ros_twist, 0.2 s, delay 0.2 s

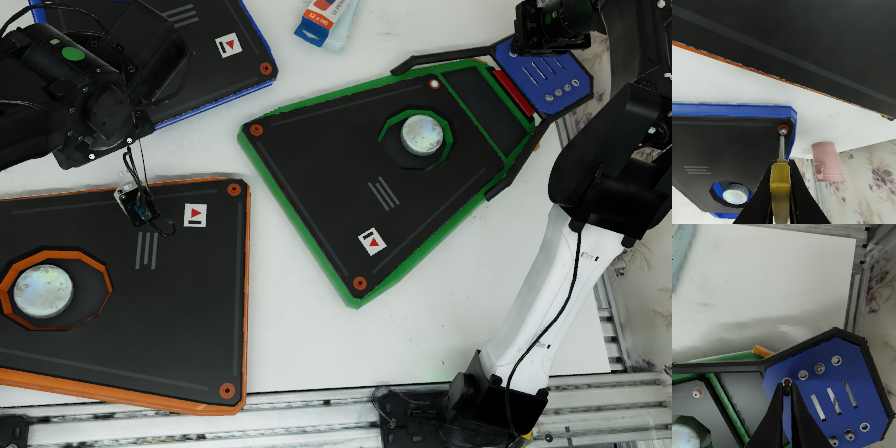R 515 -443 106, 35 3 -94, 10 -100 1, 10. L 345 137 115, 42 22 -88, -48 88 -2, 12. Camera -11 -5 735, 35 -20 -92, -7 -98 19

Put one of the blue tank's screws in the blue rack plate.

right_twist: {linear: {x: 0.001, y: -0.006, z: -0.007}, angular: {x: 0.03, y: 0.03, z: -0.01}}
right_gripper: {position: 0.005}
left_twist: {linear: {x: -0.001, y: 0.004, z: -0.015}, angular: {x: 0.01, y: 0.05, z: 0.03}}
left_gripper: {position: 0.000}
